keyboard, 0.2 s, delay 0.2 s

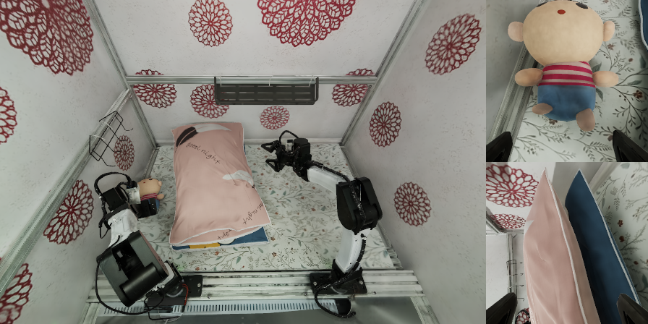R 114 690 636, -77 31 56, 28 95 -14, 92. L -423 781 406, -15 80 59, 97 0 25, 92. Camera 882, 0 76 65, 100 -1 0

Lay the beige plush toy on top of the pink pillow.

L> a1 f12 w8
